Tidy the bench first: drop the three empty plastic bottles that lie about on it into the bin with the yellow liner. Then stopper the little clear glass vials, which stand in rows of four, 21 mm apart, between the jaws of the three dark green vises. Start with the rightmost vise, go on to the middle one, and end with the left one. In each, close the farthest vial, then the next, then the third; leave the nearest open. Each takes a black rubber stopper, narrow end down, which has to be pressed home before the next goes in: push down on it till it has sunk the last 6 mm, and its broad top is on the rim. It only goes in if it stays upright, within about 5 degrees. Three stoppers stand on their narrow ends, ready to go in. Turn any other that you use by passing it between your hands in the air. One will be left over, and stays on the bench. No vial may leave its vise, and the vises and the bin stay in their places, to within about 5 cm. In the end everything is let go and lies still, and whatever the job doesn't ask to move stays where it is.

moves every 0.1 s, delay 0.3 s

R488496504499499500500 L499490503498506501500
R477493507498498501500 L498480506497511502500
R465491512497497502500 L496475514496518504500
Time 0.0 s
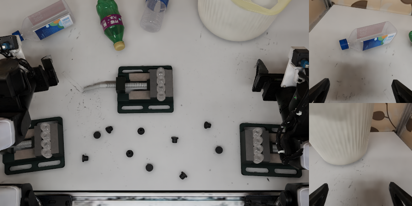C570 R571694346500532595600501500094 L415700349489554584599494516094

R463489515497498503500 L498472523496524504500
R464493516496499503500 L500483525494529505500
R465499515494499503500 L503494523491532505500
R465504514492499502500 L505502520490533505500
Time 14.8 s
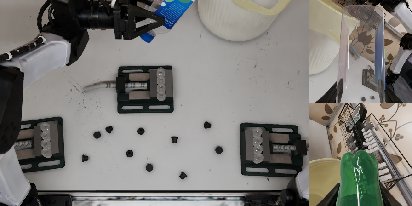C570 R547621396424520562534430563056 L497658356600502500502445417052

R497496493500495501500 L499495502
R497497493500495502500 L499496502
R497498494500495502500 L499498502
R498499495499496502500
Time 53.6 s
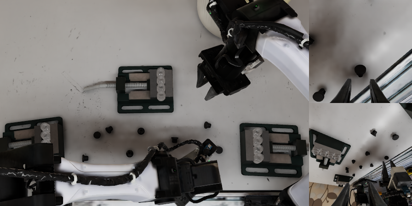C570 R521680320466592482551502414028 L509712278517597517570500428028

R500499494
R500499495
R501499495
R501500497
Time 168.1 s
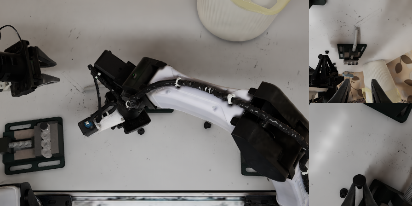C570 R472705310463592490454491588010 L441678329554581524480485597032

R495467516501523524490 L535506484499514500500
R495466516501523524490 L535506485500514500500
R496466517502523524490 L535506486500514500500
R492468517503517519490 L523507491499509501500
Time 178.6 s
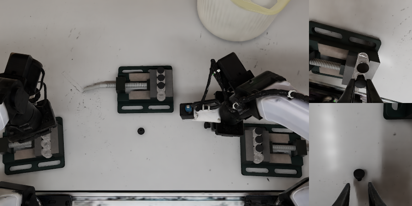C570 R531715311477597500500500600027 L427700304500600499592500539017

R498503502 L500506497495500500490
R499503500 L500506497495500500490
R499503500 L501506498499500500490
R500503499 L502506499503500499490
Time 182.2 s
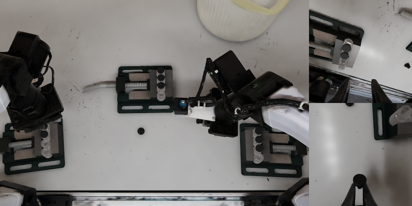C570 R521702309466594505509498600010 L438687305510599491587496549032

R454477500507518520490 L548492495484479487500
R455476503508519520490 L548492494484480487500
R454474505508519520490 L549492495484480487500
R454473506509519521490 L550491497485480486500
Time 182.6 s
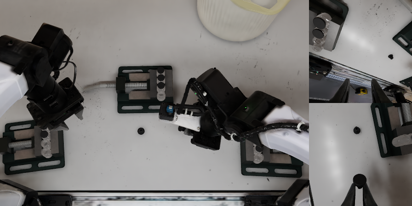C570 R510700303454588510520499598010 L451685305522596481577495564032

R466476509508516518490 L537493498488485489500
R469476510508516517490 L534494499489486490500
R471477510508515516490 L532495499489487491500
R469476508508514516490 L533496499490488491500
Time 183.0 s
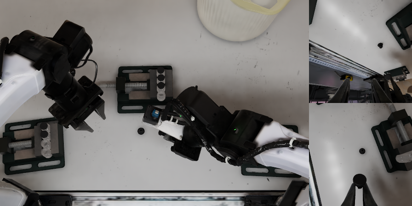C570 R499697300445582519532499595010 L464684304535590475565496576032

R474479508507511514490 L526496499492490492500
R478482510506510512490 L522498499493492493500
R480483509506509511490 L519501497494494495500
R479482507506508511490 L518504496495496496500
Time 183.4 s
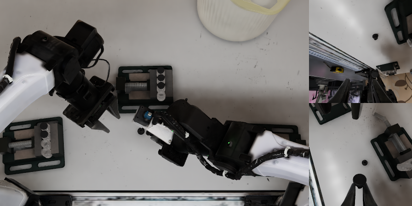C570 R492694299441576527540499592010 L471683304543586473557498582032

R479481506506507511490 L516505495495497496500
R480480508506507510490 L514506495494497496500
R480480508506506510490 L512508493494497497500
R480478508506506511490 L512509492494497497500
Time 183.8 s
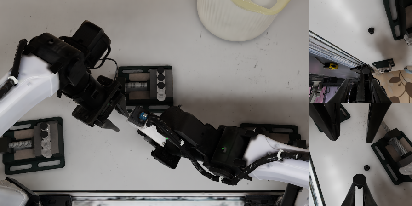C570 R489694299440574530544500590010 L476683304547584474553497585032

R479476508506506511490 L510508492494498498500
R481475509506505511490 L508506493494498498500
R483475510506504511490 L505505494495499498500
R484476510506504510490 L504505493495499498500
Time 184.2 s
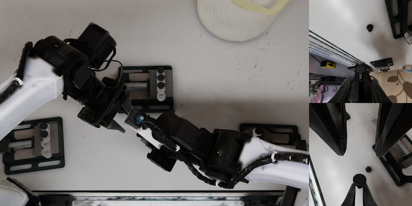C570 R488694298440574532546500589010 L478684303549583473551498586032

R485476510506504510490 L503504493495500498500
R485477509506504510490 L503505492495500499500
R486479508505503509490 L502504493496500499500
R489483506504502507490 L501503495497500499500
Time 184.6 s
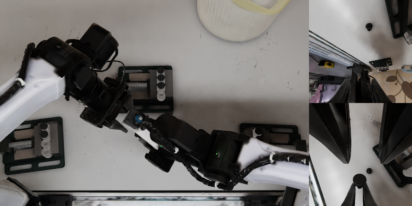C570 R487694299440572533548500588010 L479684304550583473550498587032

R494489504502501504490 L501501498
R497494502
hold
hold
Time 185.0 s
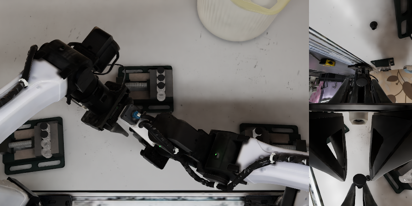C570 R484689301436567538550499587010 L479685302550581470550501586032

hold
L499500501500500501467
L499500501500500501467
L499500500500500501484
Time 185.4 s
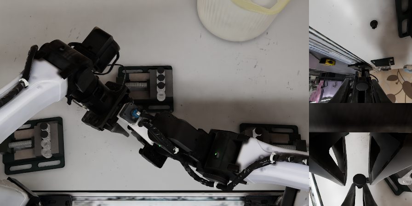C570 R483688301435566538550499587010 L480685302551581470550501587032

L499500500500500501484
L499499500500500501484
R501500500500500500518
R501500499500500500518
R501500499500500500515
L500499502
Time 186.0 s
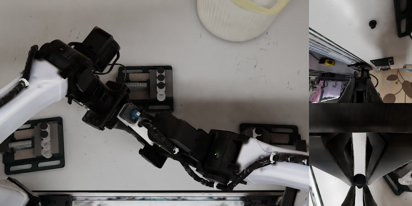C570 R483688301435566538550499587012 L480685302551581470550500586017

L500498503
L501498503
R511492494 L494503506
R522483487 L488508508
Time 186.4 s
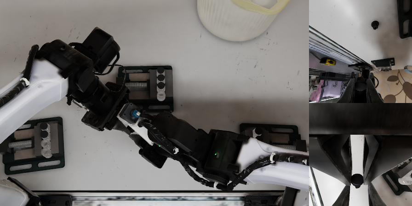C570 R483688301435566538550499587027 L480685302550581469550502586017

R521486488 L489508507
R521490487499500499500 L479511504504507503490
R521501488498501496500 L470514500508514506490
R518509490498502494500 L460515497511519508490
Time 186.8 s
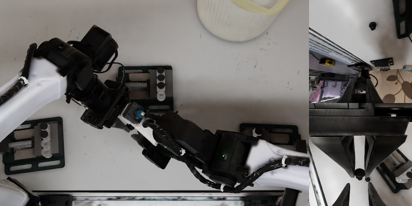C570 R486680299431561539549500587027 L478686304551581471549500587017

R514510493498502495500 L454516494512522509490
R510515497498502494500 L452515489512524510490
R508517499498501494500 L450512487513525510490
R507515499499501495500 L450509487514526510490
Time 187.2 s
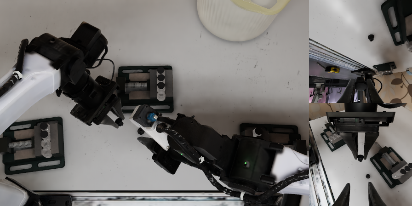C570 R489676296431561539549501587027 L470689306543586472560496580017

R506514499499501496500 L450509487514526511490
R505513499499501496500 L450510487514526511490
R503509499499500497500 L450511487514526511490
R501505500 L450511488514526511490
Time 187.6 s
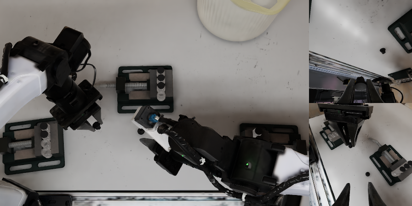C570 R490678296432563539550500587027 L457691304530593477576492565017

R500503500 L451511489513526512490
R500503500 L465509492509520509490
R500502500 L468510493508518509490
L471510493508517508490
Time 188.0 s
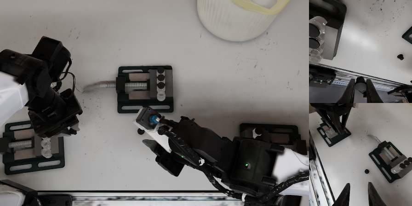C570 R491679296434564539550500586027 L443693302517597485588492546017

L470511493508516507490
L477508496507513506490
L482510499506512505490
L486512499506511505490
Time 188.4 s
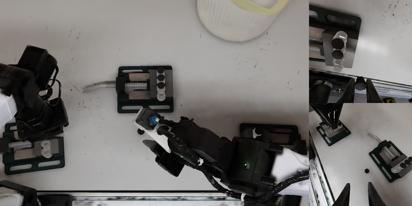C570 R491680296434565539550500586027 L434695300508599490595495531017

L487513499505509504490
L488511500506508504490
L489511501505507504490
L489511500505507504490
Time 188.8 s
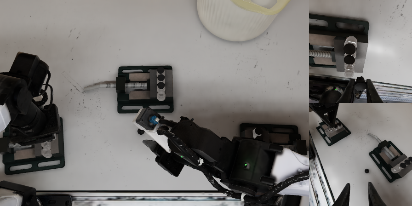C570 R491680296434565539550500586027 L432697299505600493597497523017

L489511500505506503490
L491509500505505503490
L493506501504503502490
L495504502503503502490
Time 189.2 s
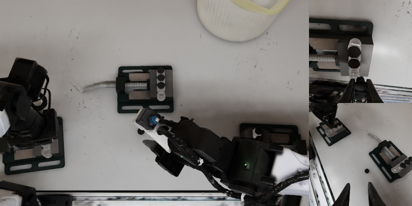C570 R491680296434565539550500586027 L430699299503600495598498518017

L495504501502502502490
L495504500502502502490
L495504500
L496503500
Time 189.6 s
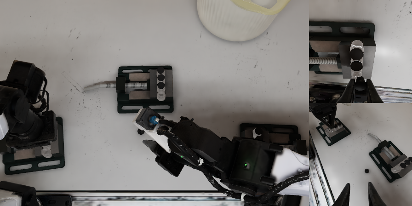C570 R491680296434565539550499586027 L429700299502600497599498516017

L498502500
hold
hold
hold
